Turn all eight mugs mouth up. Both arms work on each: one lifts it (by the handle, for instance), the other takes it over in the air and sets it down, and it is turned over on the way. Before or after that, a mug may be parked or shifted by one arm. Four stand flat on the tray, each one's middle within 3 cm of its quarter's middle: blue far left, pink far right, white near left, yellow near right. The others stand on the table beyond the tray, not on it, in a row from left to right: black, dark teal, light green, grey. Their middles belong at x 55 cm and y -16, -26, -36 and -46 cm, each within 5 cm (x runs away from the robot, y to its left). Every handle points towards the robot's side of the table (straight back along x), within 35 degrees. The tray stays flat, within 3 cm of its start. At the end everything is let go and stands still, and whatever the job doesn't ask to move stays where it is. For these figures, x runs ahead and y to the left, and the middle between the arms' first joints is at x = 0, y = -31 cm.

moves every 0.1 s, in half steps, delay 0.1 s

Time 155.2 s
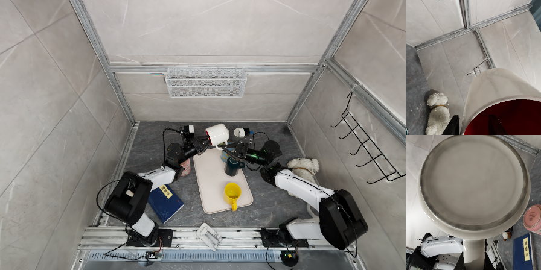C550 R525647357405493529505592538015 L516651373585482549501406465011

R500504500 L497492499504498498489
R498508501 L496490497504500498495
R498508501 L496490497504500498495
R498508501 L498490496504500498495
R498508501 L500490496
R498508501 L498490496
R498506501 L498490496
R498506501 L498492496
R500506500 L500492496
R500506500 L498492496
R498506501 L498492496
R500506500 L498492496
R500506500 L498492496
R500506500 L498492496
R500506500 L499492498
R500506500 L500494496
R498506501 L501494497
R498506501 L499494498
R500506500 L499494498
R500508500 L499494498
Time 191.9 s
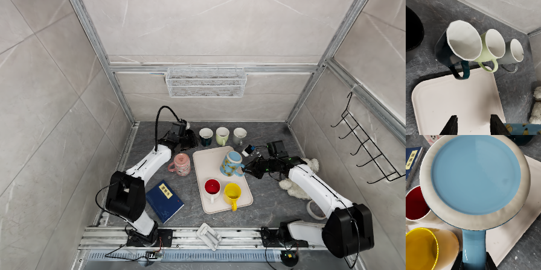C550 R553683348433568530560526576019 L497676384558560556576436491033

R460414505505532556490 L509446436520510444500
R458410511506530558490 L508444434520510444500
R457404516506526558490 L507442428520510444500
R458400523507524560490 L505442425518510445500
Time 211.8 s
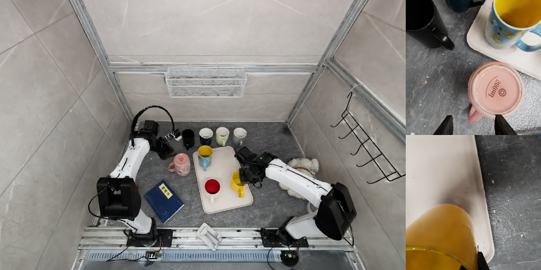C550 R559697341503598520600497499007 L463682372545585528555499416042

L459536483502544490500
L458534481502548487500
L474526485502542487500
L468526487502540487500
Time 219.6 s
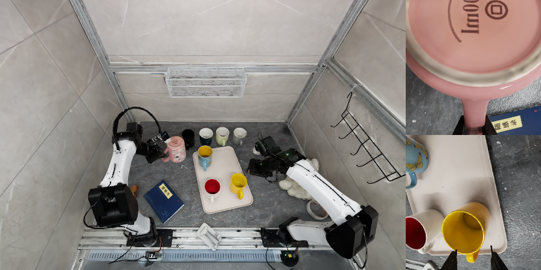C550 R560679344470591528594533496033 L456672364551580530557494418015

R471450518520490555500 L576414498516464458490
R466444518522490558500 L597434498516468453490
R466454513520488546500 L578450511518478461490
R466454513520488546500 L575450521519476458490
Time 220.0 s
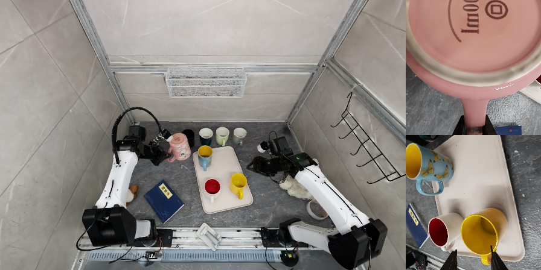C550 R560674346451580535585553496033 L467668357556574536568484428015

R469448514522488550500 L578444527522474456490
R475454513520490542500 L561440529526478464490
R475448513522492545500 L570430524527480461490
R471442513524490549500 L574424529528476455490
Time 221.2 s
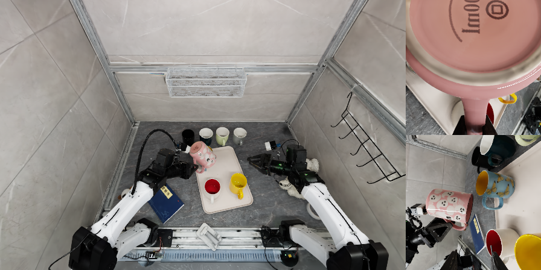C550 R556663350418531548539592507033 L499674346574551543567440456015

R486422503530490543500 L565374515524478430490
R489424501531492540500 L561368513522480427490
R491428496530492539500 L557364508521480425490
R491430496530492536500 L554362503520482423490
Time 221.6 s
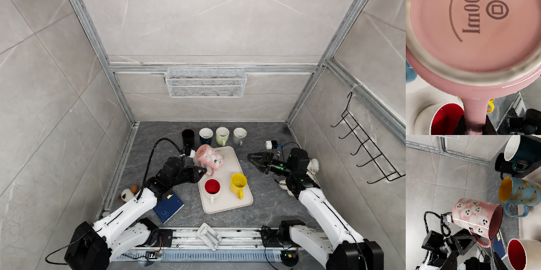C550 R555658351414511550520597512033 L509674342580540544556425466015

R489430497529494534500 L552358500520484422490
R481434503529494532500 L547354507519486420490
R484446500524494524500 L531358520523486433490
R479446502526496523500 L529360525521488432490
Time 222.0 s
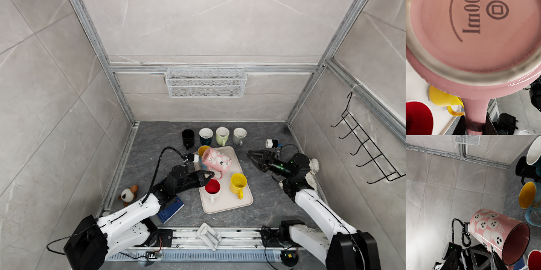C550 R553653353413496549505598517033 L517672337586526544540412475015

R478450505525498521500 L522366538523488440490
R473460510521500518500 L519374544526490447490
R478466510519500515500 L513378545527492454490
R483468507518502513500 L511374542532492458490
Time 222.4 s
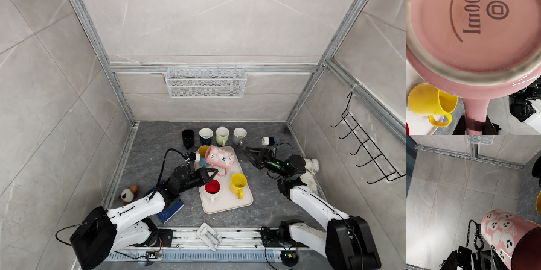C550 R550650355413487548497598521033 L520672340587521545531407482015

R487470505519502510500 L507366539535494459490
R488472504519502510500 L507360539537494460490
R493474499517500507500 L507356535540494461490
R496476497514500506500 L506356528541494462490
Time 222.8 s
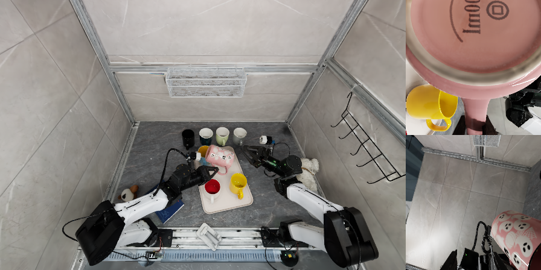C550 R548649357414482548493597523033 L521672343587520546529405486015

R494476497514500506500 L506358528541496462490
R488476499514500506500 L508362532539496463490
R487480500514500506500 L508364536539494463490
R491478500514500504500 L507366530539494463490
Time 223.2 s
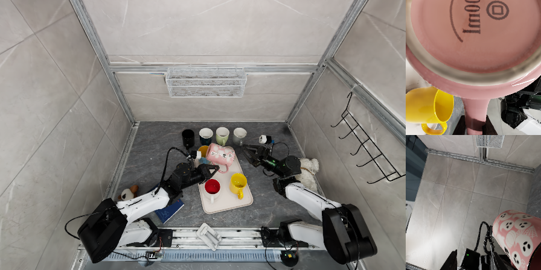C550 R547648357415480548491597524033 L522671345587518545527405486015

R495476498514500504500 L504364525540494465490
R497476495514500504500 L501364522541494467490
R495476496515498503500 L501364522541494467490
R495478496514498501500 L501366522541494467490
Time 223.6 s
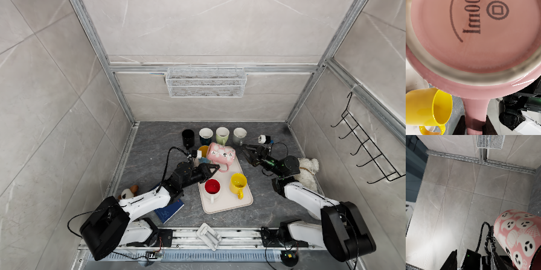C550 R547648358415479549490596525033 L522671345588517545526404486015

R495480496513498502500 L501366522541494467490
R496480493512498501500 L501372520540494469490
R497482495510500502500 L498394513535494472490
R499488498507500501500 L497422506527496479490
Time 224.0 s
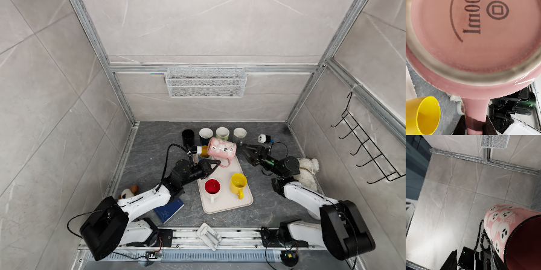C550 R546646357415476547489595528033 L523661348588507547519404478015

R499494498 L495444503523496483490
L496456500518498488490
L496464500515498490490
L497476499510500493490
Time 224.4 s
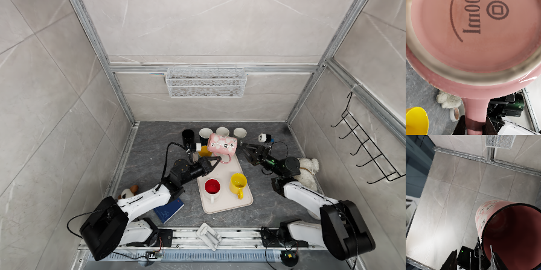C550 R546645357415475547489595531033 L523656348588499548514405472015

L497484499506500494490
L499494498
hold
L501506497
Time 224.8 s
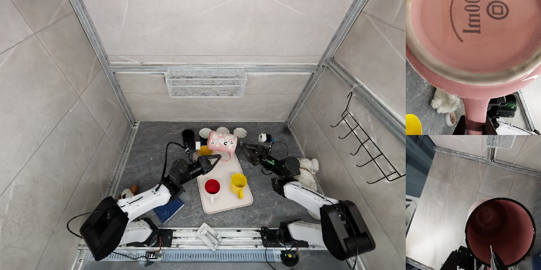C550 R546645357415475547489594531033 L523653348587495548512406468015

L501508497
L501510497
L501508497
L501508497
L499508498
L499508498
L501508497
L499510498
L499510498
L500510500
L500506500
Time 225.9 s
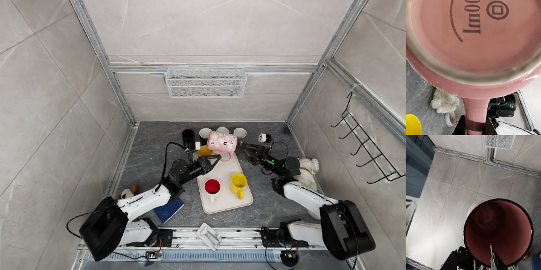C550 R546645357415475547489595531033 L522654348587495548512406469015

hold
hold
hold
hold
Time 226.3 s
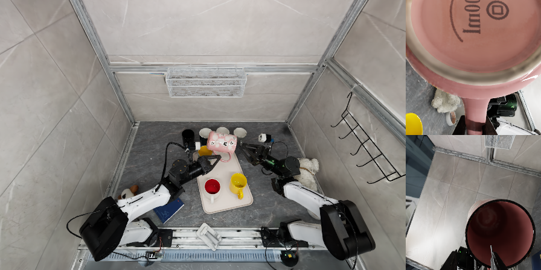C550 R546645357415475547489595530033 L522654348587496548512406469015

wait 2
R482492509
R471484518500498500500
R462478522
R471476522502498499500
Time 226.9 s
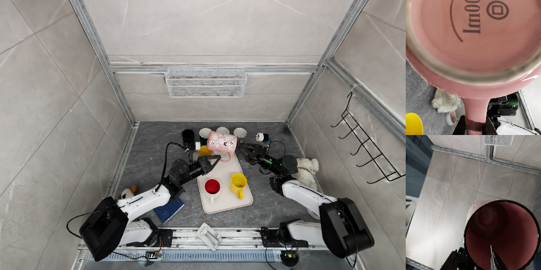C550 R542644359414476545489595529033 L522654348587496548512406469015

R476482519
R482488517
R482490514
R484490513
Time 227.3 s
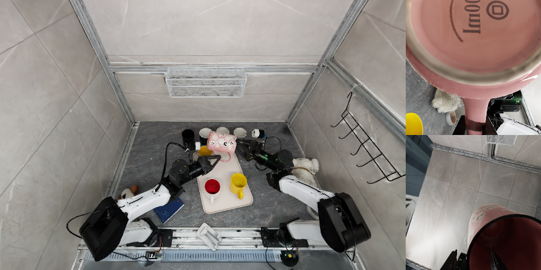C550 R538643361414476545489595529033 L522654348587496548512406469015

R486488512
R486488512
R487488509
R492488506503502501496
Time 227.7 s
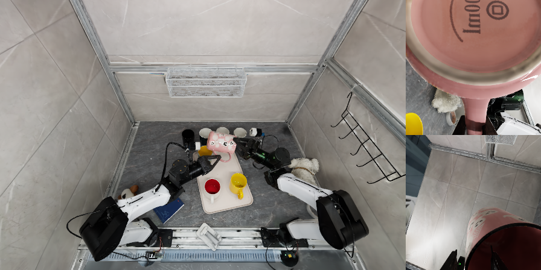C550 R536642363414477545489595529033 L522654348587496548512406469015

R497490504
R499492503
R499492503
R498492501
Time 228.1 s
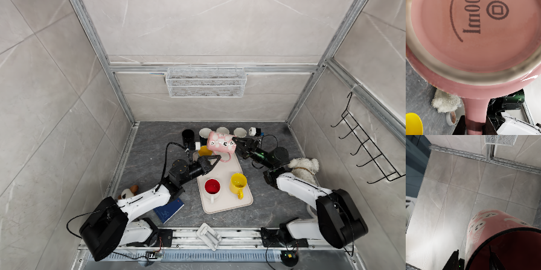C550 R536642363414477546489595529030 L522654348587496548512406469015

R500490500
R500492500503500501470
R500494500503500501470
R500496500502500499488
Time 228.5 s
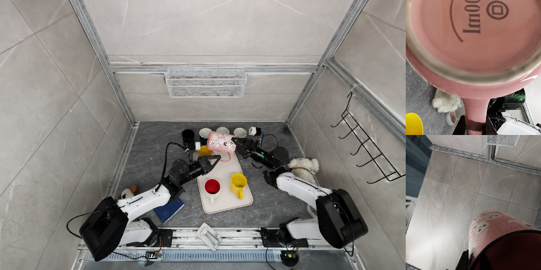C550 R535641363414476545488595529007 L522655348587496549513406470015

R500500500504500498494
R500500500504500498494
R500500500504500498494
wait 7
L502498499500500500528
L502498499500500500528
L502498499500500500522
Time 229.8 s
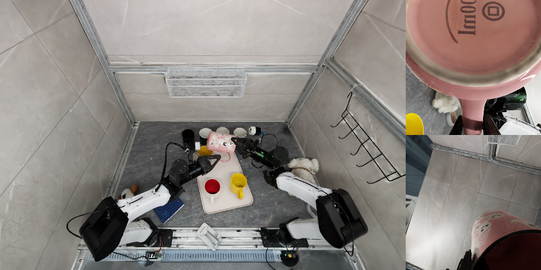C550 R535642363414477545491595531007 L522653348587494549512406468042

R503492496 L501506502
R504492498 L501506502
R504492498 L501506502
R510494502495502496494 L485502492
R518496504493502488494 L469498485
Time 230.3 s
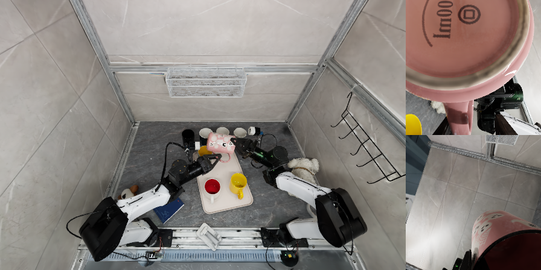C550 R535642363413477545491595530007 L522654348587495549512406469042

R527496508492504477494 L450494470
R536500517493506470494 L435490467
R540510524490510464494 L433500463
R530500514493504465494 L443546465482504514500
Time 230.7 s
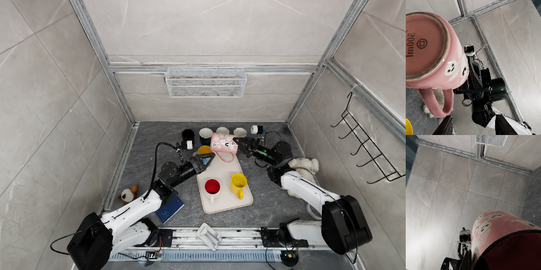C550 R540645367413493548506597524007 L511639342585480549504410457043

R525484500497500465494 L451592472471506522500
R525474496501498468494 L453608475466506525500
R525474496502498465494 L452612473465508523500
R522480495499498464494 L452612473464508521500
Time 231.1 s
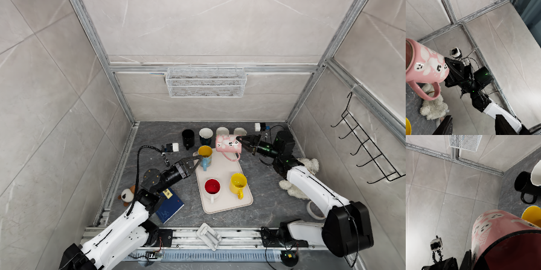C550 R544647370415512551525595519007 L500638336584480550506411455043

R520486496498498462494 L456612476463508520500
R518494500495498460494 L458612477460510519500
R517506507493500456494 L465610480459512517500
R517516511490502451494 L468608483458512515500
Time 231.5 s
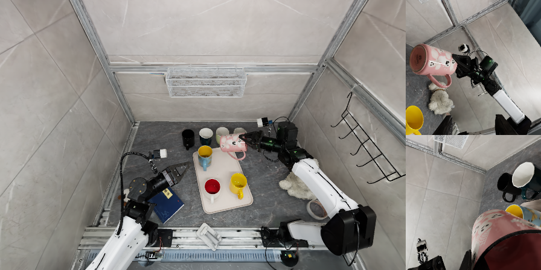C550 R547646371419531550544588518007 L489640331584481552510413452043

R512524510489504449494 L475606484456514512500
R507524510488504448494 L475598484457514509500
R497524506488502448494 L488588490458514506500
R492524506489504449494 L501580497459512504500
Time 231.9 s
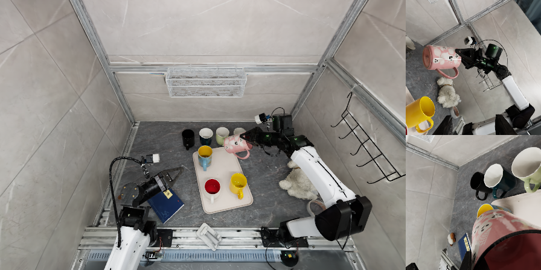C550 R548651375432555549567573512007 L483645328584485552514413453043

R489526508491506448494 L510574502460512501500
R487528509491508448494 L508572507460508501500
R484528513491508448494 L507570510462506500500
R483528516491510448494 L506568511462506500500
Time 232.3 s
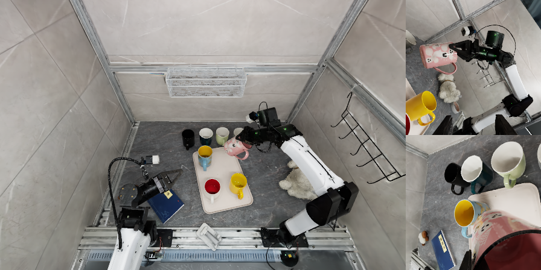C550 R544657377450574545585552508007 L483647327586488549513412455043

R482530517491512448494 L504560512466504500500
R481532515490512447494 L503542510473502501500
R484546517490514447494 L502528508482500500500
R490560519491514448494 L500516504491500500500
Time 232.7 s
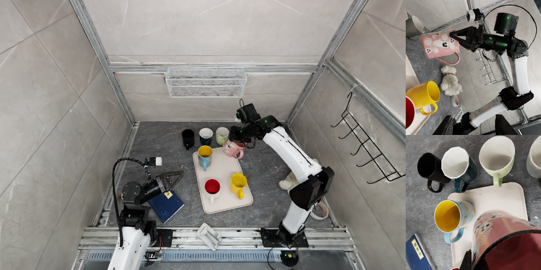C550 R536663381471586541595529507007 L484653328587494549512406467043

R506552511492516459494 L499508503
R514556513495516464494
R514554518497516470494
R506556524500514470494
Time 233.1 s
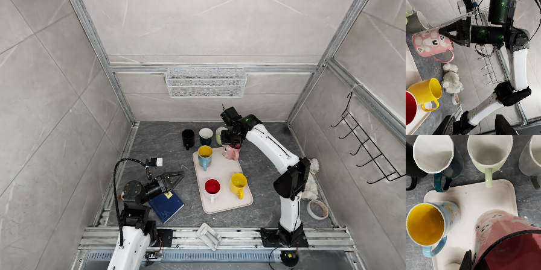C550 R535674383489592537599510505007 L484655329587495549512406469043

R502544521501512477494
R502540517502512483494
R503528514503512489494
R505522518505512493494
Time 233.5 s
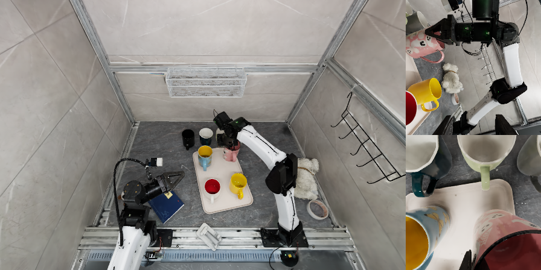C550 R533683386497594535600502504007 L484655329587495549512406469043

R504526516505510493494
R505528513503510494494
R506528508502510492494
R507524505501510493494
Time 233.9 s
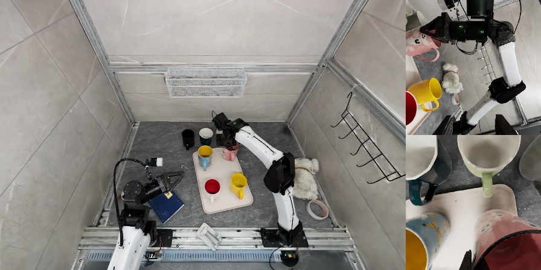C550 R532687389497593537600502503007 L484654329587495549512406469043

R507524505501510493494
R507524505501510493494
R509524504501510493494
R510522502500510491494
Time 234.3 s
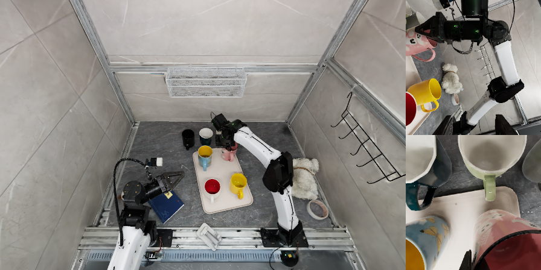C550 R531689390498593537600501503007 L484654328587495549512406468043

R511516499501510493494
R512510498501508493494
R512506496501508493494
R512504496501508493494
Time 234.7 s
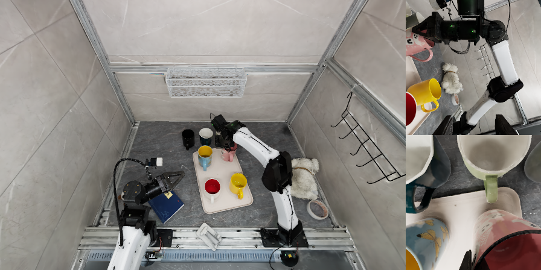C550 R531691390498593537600501503007 L484654328587495549512406468043

R512504496501510493494
R512504496501508493494
R511504494499506494494
R508504494
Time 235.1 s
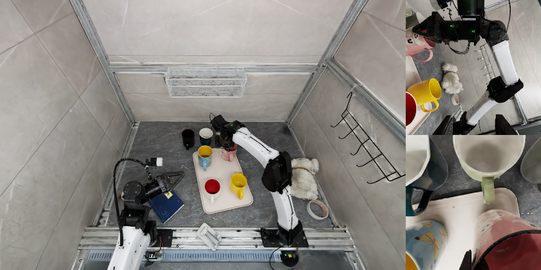C550 R532690391501592538600499500007 L484654328587495549512406468043

R508506494
R504504495
R503504496
hold
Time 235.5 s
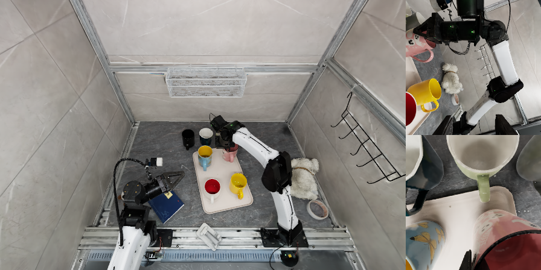C550 R533691390503593537600497499007 L484654328587495549512406468043

hold
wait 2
R496510497
R495518498
R491522500
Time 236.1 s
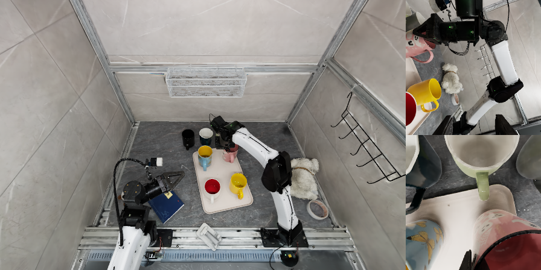C550 R533693389504593535600496499007 L484654328587495549512406468043

R488514504
R486510508506500506494
R487508509506500506494
R489508508506500506494
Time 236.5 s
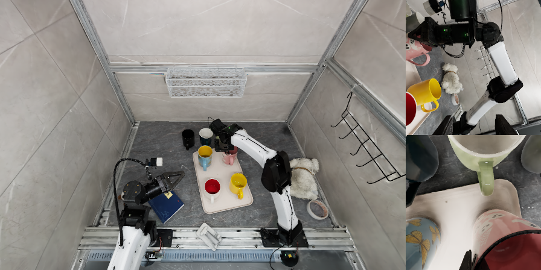C550 R533697388504594535600495499007 L484654328587495549512406468043

R487504509506500506494
R489500508506500506494
R489496508506500506494
R490496507506500506494
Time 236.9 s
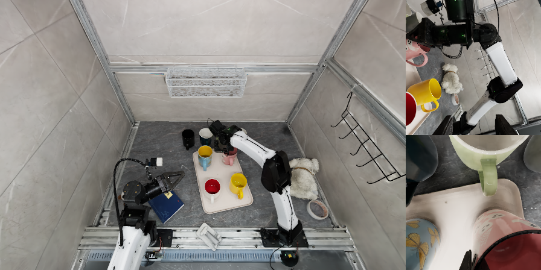C550 R532698388505593535600495500007 L484654328587495549512406468043

R490496507504500507494
R490496507504502507494
R490496507504502507494
R490496507504502507494
